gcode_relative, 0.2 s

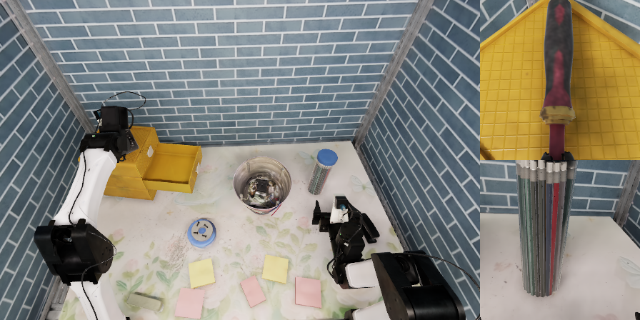R 362 -326 114, 98 -14 -16, -12 -99 11, 93. L 530 375 259, 61 41 -67, 55 -83 -1, 8. Camera -57 -2 861, 65 -2 -76, -5 -100 -1

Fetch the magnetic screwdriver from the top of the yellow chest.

T2 G91 G1 X-14.0 Y-18.7 Z1.9 A-0.4 B-0.7 C-7.5 S0.0
